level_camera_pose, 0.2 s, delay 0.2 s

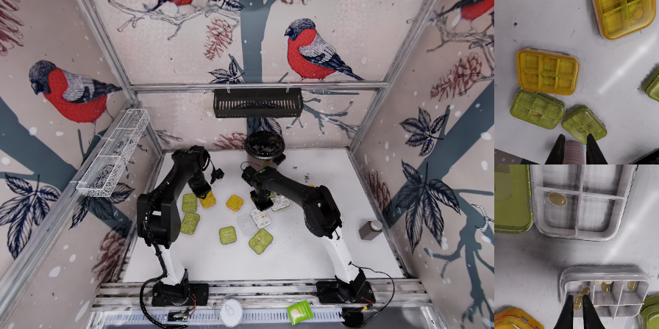R 54 848 454, 0 100 0, 46 0 -89, 7. L -205 762 471, 0 100 -1, 60 0 -80, 18. Camera 887, -1 76 65, 100 1 0
R513712363500600500546500411007 L449690368500600499560500420018

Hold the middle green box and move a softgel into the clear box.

R513713362501600499547499412002 L449691367499600498559499419019
